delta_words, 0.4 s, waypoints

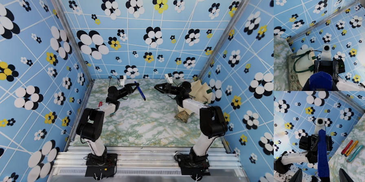R 141 590 524, -98 -9 18, 1 85 52, 51. L 4 590 542, 87 -17 46, 8 -87 -48, 24. Camera 885, 0 77 64, 100 0 0

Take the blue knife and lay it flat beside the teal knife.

R right 16 up 2 near 12 tipaway 1 ccw 3 open 1 L left 50 down 70 near 10 tipnear 16 ccw 2 tipleft 20 close 14
